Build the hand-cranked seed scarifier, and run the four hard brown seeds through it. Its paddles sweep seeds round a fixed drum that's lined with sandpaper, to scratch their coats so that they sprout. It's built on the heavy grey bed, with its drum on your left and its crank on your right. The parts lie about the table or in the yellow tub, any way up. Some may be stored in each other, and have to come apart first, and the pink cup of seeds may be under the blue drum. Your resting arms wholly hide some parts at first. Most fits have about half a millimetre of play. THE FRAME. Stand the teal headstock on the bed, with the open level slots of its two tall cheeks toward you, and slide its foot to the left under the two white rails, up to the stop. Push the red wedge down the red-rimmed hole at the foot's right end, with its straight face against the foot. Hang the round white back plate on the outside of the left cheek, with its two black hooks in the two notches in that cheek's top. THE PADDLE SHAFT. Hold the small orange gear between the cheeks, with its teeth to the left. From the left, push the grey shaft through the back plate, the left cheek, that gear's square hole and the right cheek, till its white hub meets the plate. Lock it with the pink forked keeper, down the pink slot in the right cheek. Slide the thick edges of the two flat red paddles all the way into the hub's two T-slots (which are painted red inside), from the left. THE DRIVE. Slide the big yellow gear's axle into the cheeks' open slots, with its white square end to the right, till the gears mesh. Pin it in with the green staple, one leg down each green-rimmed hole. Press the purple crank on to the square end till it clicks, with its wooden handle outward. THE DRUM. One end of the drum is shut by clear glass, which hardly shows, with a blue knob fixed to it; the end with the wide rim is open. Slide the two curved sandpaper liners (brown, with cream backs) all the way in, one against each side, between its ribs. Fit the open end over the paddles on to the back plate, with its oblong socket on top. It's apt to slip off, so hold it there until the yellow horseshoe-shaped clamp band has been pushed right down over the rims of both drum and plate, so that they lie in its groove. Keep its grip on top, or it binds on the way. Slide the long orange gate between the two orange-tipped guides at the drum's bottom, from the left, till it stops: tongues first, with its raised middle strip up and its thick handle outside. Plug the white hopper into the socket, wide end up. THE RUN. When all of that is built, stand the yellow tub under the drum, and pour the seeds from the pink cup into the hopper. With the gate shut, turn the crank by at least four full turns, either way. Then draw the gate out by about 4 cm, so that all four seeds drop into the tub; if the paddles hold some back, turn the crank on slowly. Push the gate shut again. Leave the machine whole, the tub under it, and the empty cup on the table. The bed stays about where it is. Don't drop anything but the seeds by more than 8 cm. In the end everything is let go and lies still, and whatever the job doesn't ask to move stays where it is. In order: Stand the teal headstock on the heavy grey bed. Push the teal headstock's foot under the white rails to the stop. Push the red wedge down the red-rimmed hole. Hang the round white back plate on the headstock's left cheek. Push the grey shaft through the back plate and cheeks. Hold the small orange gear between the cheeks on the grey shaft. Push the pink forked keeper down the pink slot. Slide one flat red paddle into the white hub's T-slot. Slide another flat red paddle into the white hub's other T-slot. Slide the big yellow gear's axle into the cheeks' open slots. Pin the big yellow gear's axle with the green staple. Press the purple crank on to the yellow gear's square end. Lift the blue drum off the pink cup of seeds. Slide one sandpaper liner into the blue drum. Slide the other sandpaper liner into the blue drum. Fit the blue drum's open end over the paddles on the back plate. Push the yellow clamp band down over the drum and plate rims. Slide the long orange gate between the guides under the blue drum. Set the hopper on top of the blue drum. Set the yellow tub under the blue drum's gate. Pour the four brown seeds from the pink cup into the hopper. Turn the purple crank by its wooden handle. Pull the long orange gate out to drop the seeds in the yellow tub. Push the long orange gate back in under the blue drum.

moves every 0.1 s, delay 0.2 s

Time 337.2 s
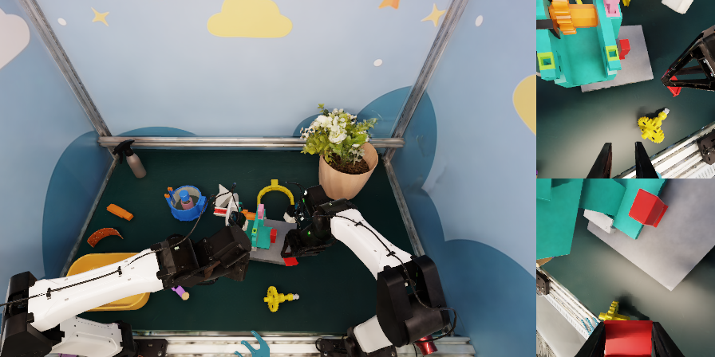C551 R517698338448585496582551527042 L487679326535581547592478468022

R481474491484521512490 L516486494501477475500
R481475491483520512490 L517485494500478474500
R481475493484518511490 L515485494500479475500
R485478496489514510490 L511485498500483479500
